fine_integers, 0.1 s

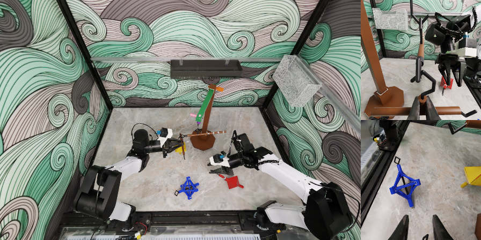R 192 -75 150, -5 84 -55, 98 13 11, 32. L 281 64 229, 13 -99 -1, -99 -13 0, 10. Camera -135 75 876, 65 -1 -76, -1 -100 1
19216,-7458,15023,-14656,-17814,-9121,3220,28135,6432,22898,13172,-11517,12987,1021

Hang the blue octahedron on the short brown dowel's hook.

15752,-7524,16234,-15340,-18838,-7726,3242,27922,6300,22858,13117,-11559,12917,0
